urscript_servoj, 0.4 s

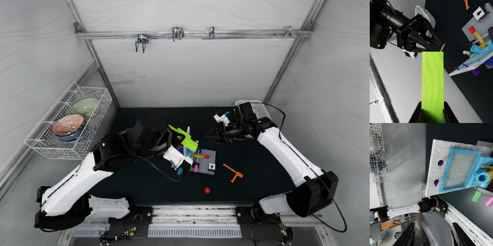R joints 21 81 78 -52 -53 37, 261 -66 291, 5 87 -49, 6 -49 -87, 41. L joints -62 67 97 -64 -12 94, 176 57 403, 58 -60 -56, -23 54 -81, 22. Camera -134 37 862, 65 1 -76, 0 -100 -1
servoj([0.3625, 1.4150, 1.3609, -0.9053, -0.9309, 0.6388]) # right
rq_move(145) # right
servoj([-1.0763, 1.1767, 1.6870, -1.1192, -0.2088, 1.6368]) # left
rq_move(196) # left

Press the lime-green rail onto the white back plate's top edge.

servoj([0.2787, 1.5221, 1.2852, -0.8299, -1.0597, 0.8619]) # right
rq_move(143) # right
servoj([-0.9957, 1.3145, 1.7784, -1.2151, -0.2151, 1.0778]) # left
rq_move(255) # left
